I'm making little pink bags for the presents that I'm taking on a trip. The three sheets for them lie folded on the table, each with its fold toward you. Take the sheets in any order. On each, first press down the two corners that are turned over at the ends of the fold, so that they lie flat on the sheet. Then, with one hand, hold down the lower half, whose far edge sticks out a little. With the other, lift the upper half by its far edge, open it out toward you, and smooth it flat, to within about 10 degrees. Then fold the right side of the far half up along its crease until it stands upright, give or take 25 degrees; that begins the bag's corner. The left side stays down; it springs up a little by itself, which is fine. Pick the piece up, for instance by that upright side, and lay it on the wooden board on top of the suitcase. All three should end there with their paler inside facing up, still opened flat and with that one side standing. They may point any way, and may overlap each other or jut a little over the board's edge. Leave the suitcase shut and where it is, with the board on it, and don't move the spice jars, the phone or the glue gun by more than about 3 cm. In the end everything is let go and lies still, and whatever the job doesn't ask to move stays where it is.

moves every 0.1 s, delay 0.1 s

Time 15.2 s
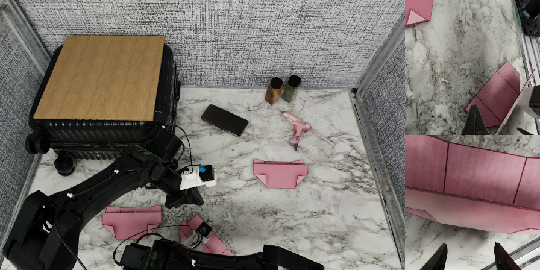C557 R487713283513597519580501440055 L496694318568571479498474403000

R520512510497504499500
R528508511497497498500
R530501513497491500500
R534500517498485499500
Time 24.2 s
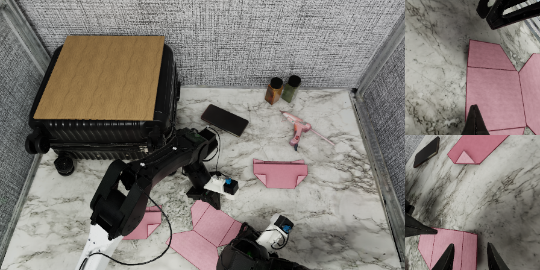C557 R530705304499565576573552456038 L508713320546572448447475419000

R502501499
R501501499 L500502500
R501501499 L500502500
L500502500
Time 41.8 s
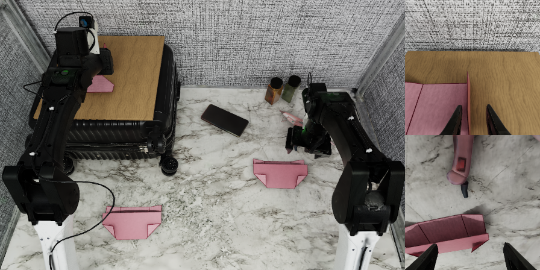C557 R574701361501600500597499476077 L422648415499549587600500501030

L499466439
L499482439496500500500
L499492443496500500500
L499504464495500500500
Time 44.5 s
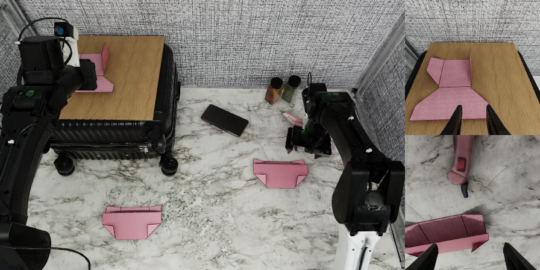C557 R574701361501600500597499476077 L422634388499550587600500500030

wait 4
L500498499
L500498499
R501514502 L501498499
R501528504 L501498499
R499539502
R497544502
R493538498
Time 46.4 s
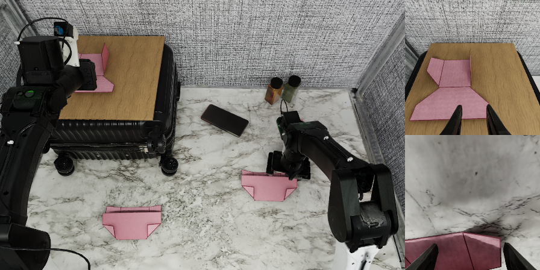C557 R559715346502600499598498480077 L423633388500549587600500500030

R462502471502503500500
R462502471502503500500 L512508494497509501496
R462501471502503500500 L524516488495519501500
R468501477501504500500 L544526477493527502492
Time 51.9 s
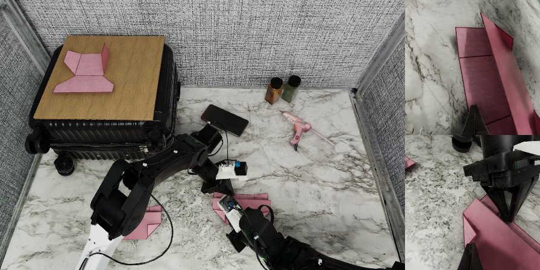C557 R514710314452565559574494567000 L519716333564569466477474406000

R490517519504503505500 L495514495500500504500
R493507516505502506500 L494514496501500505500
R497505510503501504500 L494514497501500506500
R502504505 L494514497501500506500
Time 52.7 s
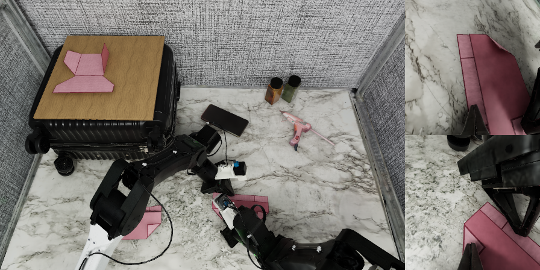C557 R512712318450560562576498565000 L519716333566567466476475406000

R549469490480511511500 L494513497500500506500
R564496490475511509500 L494513497500500506500
R568516486471509507500 L494513497500500506500
R552534484472505506500 L494513497500500506500
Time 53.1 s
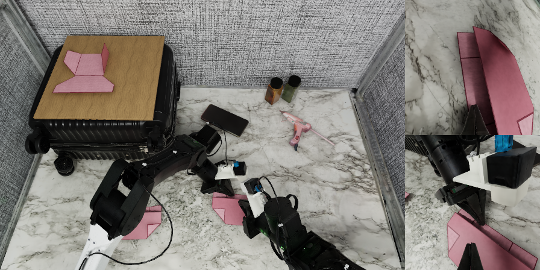C557 R527699321450558564584514552000 L519716333566567466476475406000

R533539484476502506500 L494513497500500506500
R510542487484497505500 L495513497500499506500
R499541492491495504500 L495512497501499505500
R495525499498496503500 L495512498501499505500
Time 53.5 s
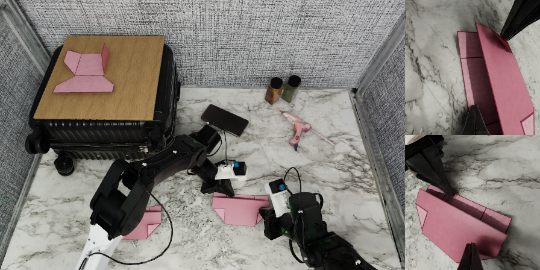C557 R539712318452570552587529541000 L519716333566567466476475406000

R495509505503497503500 L495512497500499506500
R497502502502498502500 L495512498500499506500
R499502499 L495512498500499506500
R501484498498499502514 L498504498503505503500
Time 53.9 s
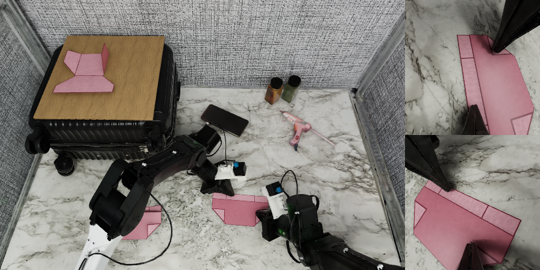C557 R538716319449569552585530543000 L519716333566567466476476406000

R501466498497500503510 L501495499507511500500
R502460511495501504521 L501496497510515497500
R503463524492501506513 L500498494510517493500
R503486530486502506521 L500502494507513493500
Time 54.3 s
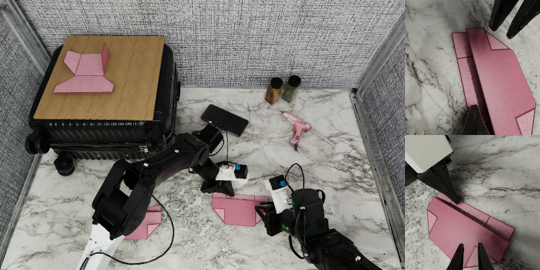C557 R538705322448565554585532543020 L519717332563570465467483407000

R501501529484501507514 L500506495503509495500
R497509520484501509520 L498510495500505497500
R497510514486502511513 L495514495498502498500
R498504506490502509507 L495513495497501499500
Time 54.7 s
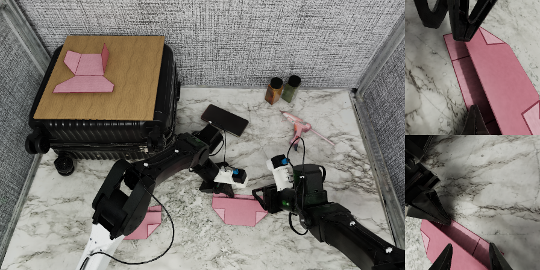C557 R539706332446570547584542535046 L519717332563569465459491409000

R498499503494501506500 L496513495497501500500
R497493503498500505500 L496513495497501502500
R498492504499500504500 L496513495497500503500
R499493503499500503500 L496513495497500503500
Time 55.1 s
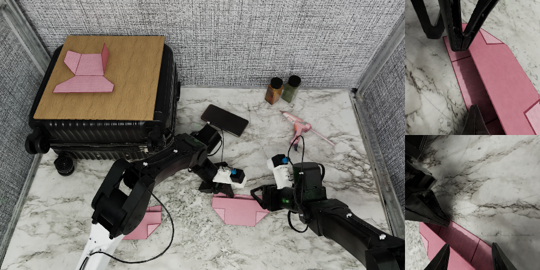C557 R538708333444570544583547531050 L519717332565567464457493410000

R499493504 L496513495497500503500
R500495503 L496512495497500503500
L496512495497500503500
R500501498 L496512495497500503500
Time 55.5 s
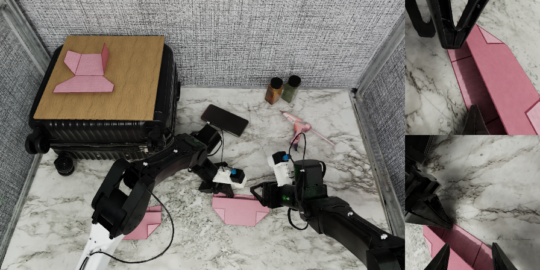C557 R538706334442568544581549531050 L519717332565567464457493410000

R500502498 L496512495497500503500
L496512495497500503500
L496512495497500503500
L496512495497500503500
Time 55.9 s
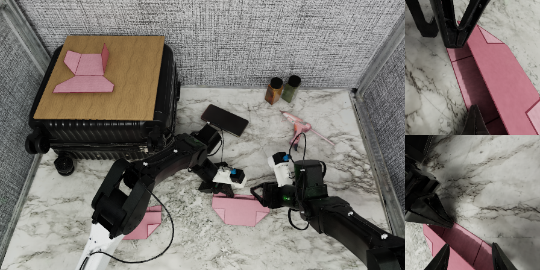C557 R538706333442569543581550530050 L519717332565567464457493410000

L496512495497500503500
L496512495497500503500
R500506495499504501510 L496512495497499503500
R500512490497507502510 L496512495497499503500
R500516488498507502510 L496512495497500504500
R500517489499505501505 L496512495497500504500
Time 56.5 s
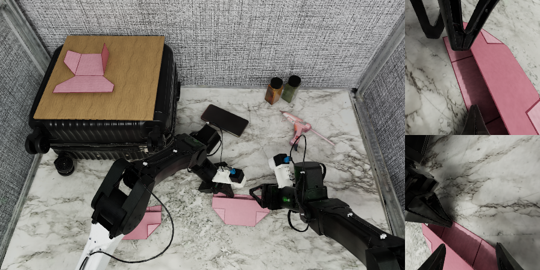C557 R538708332442569543581552526060 L519717332566566463457493410000

R497508490503501500500 L496512495497500505500
R495503488504499498500 L496512495497500505500
R495496482509491494500 L496512495497500505500
R496487479514483490500 L496512495497500505500
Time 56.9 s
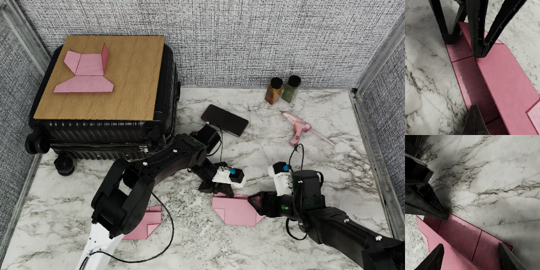C557 R537711327441569542581553526063 L519717332566566463457493410000

R497483475520475486500 L496512495498500505500
R496486469522469484500 L496512495498500505500
R496495472515475487500 L498501497498500505500
R497502479508483491500 L500490500498500505500
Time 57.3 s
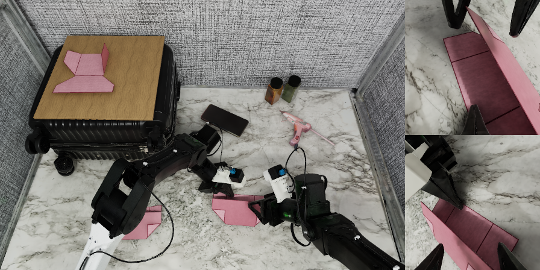C557 R537705323440567543578537550063 L519717332566566463457493410000

R497507485503490495500 L501490495498503505500
R498507488501494497500 L502489490498505503500
R498505490500496499500 L501494487499505501500
R498505490500497499500 L501498485498503500500
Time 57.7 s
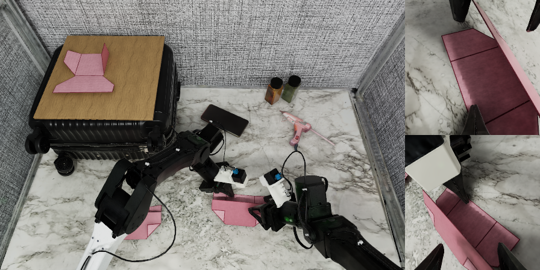C557 R536705321440568541575531558063 L519717332562569462456491411000

R498503492 L500504486497502499500
R499501496 L499509487497502500500
R498497488508488495500 L498511488497501501500
R496495477515478491500 L496513488497501502500
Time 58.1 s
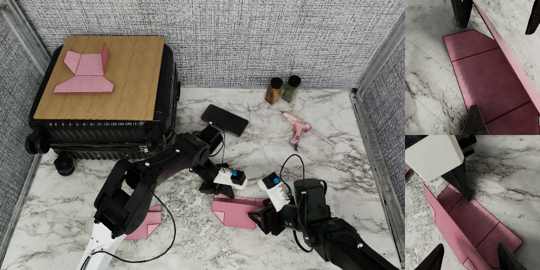C557 R536706318439569539573530561063 L519717331564567461454492412000

R492496467520471488500 L496513489498501503500
R489500462522468487500 L496513489497501505500
R479501464514477490500 L496513489497501506500
R472499468506488494500 L496513489498501506500
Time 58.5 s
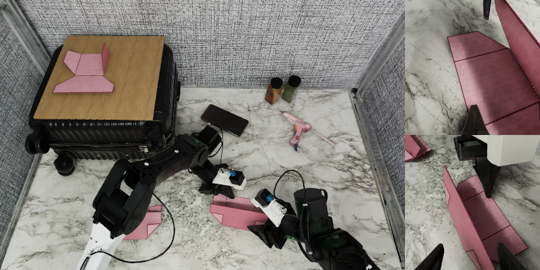C557 R533703309436567536556508583063 L519717330565565461454493412000

R465501470496505499500 L496513490498501506500
R465504474489521503500 L496513490498501506500
R473514481482534508500 L496513490498501506500
R482519492479544512500 L496513490498501506500
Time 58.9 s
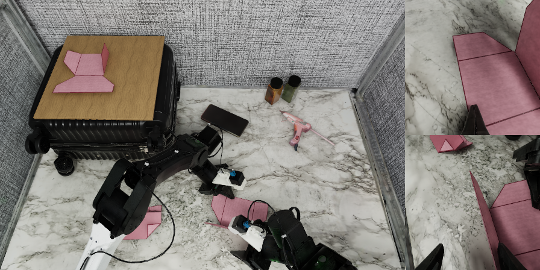C557 R519704294434570528546509588063 L519717330565565461454493412000

R492523509479549515500 L496513491498501506500
R496524520480550516500 L496513491498501506500
R499515523484543516500 L496513491498501506500
R499504520489536516500 L496513491498501506500
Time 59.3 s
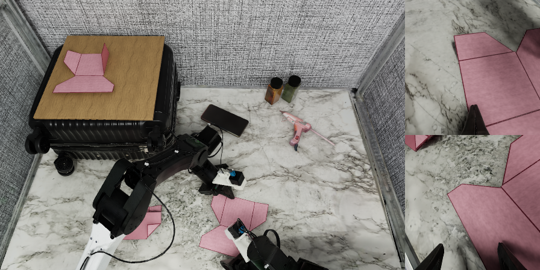C557 R515714290440572535572530562063 L519717330565565461454493412000

R508505511490528511500 L499503491498501506500
R512506505491523507500 L501492493498501506500
R512499505492524505500 L501488493498501506500
R512491507492526504500 L500484493497501505500
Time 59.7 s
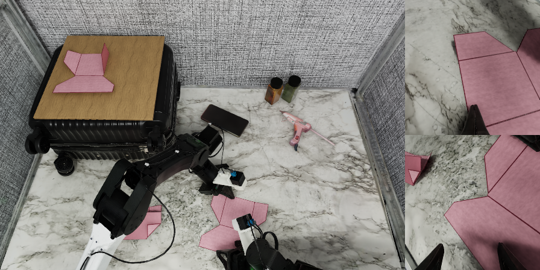C557 R514713293440567543580544541063 L519717330563567461453493412000

R511484511492529503500 L500485494497500502500
R509477517494531504500 L501485496
R518477525497530503492 L502485498
R530483530500527502492 L502485498
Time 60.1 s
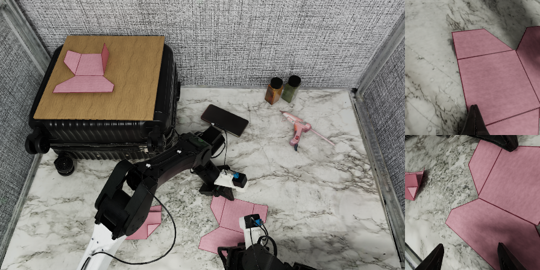C557 R515708293447569549584550521062 L519717329560569460453490412000

R540488532501525500492 L502485498
R542488533502523499500 L503485499
R541492531502520499493 L504486500
R540494530503519499495 L505486502501500497500
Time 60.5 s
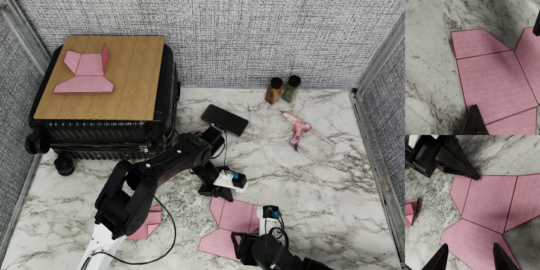C557 R525704301457568559585552502052 L518716328559569458453487413000

R539496529503517498493 L506487504502500496500
R537498527502515498500 L505488504502499496500
R539507536502519498492 L504490502501499497500
R540514546502523499494 L503491502501500497500
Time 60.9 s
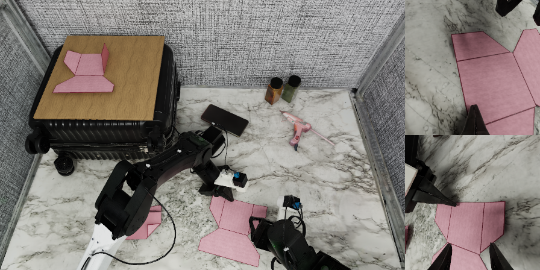C557 R537703310469567568584552487043 L518715328559569458453487413000

R527510537503517499500 L503491502501500497500
R512501524505510501500 L503492501501500497500
R501486516509504503500 L503493502501500497500
R499485513509503503500 L502496501
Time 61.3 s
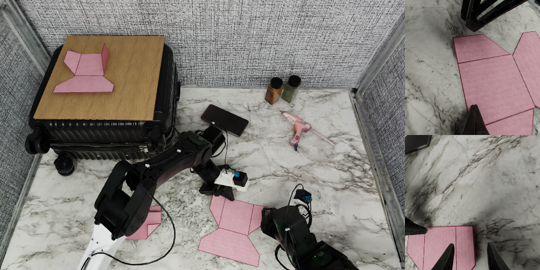C557 R545709317482571568583549472039 L519714328560568459453488412000

R502490510506503501500 L500500500
R502492508505503501500 L499502500
R503494507504503500500 L499503499
R503496505503502500500 L499503499
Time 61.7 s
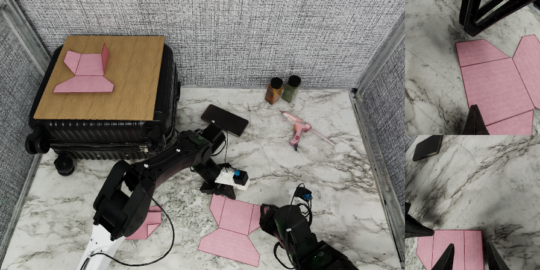C557 R544707319480567572582552474039 L520713328561568459453489412000

R503498503 L499503499
R503500501 L499503499
R503501500 L499503499
R502501500 L499502499
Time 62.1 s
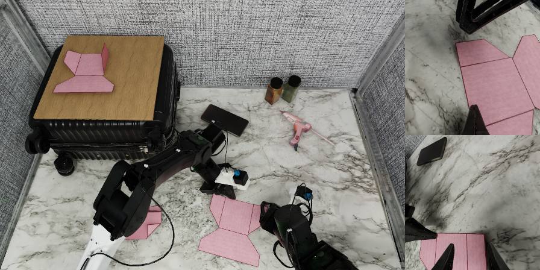C557 R544706320481565573581553474039 L520713329561568459453489412000

R502501500 L499502499
L499502499
L499502499
L499502499
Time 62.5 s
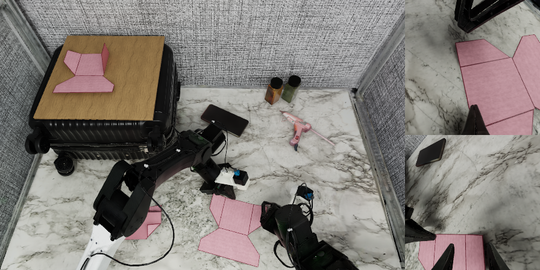C557 R545706320482565574581552474039 L520713328561568459453489412000

L499502499
R497501485499503500500 L497509496
R494501470499506500500 L494515493
R497513473499512500495 L494519495
R507527486498518499495 L497514501
